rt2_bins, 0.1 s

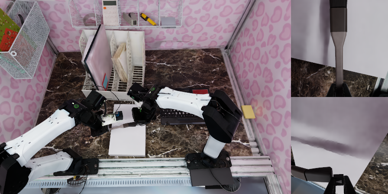R 172 9 93, -12 35 -93, 15 -92 -36, 12. L 146 155 103, 2 -28 -96, -98 -20 4, 10. Camera -137 -27 875, 50 0 -87, -4 -100 -2

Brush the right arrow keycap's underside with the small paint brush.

0 128 128 127 128 128 128 239 128 128 128 128 128 128 255
